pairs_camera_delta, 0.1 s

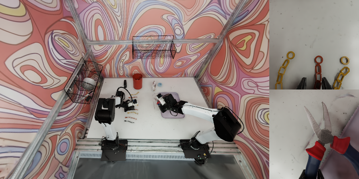R 228 151 896, -29 14 95, 83 -45 32, 16. L -11 177 958, 71 36 60, 9 80 -59, 22. Camera 880, -4 -63 -78

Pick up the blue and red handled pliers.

R: position x=+44 y=-17 z=+1 rotation rx=+1.0 ry=+9.0 rz=+11.3 grip=-15 | L: position x=+3 y=-16 z=-17 rotation rx=+2.2 ry=+1.5 rz=-0.7 grip=+1
